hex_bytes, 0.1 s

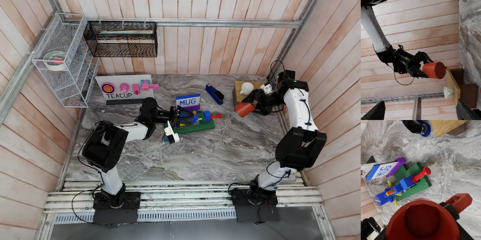R 333 737 554, -52 79 32, 72 61 -33, 66. L 58 722 463, 99 -1 -10, 3 99 16, 80. Camera 950, 2 84 54, 100 -2 0

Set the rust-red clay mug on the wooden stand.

9248D47EB7278CC7745B4800800800800800800260
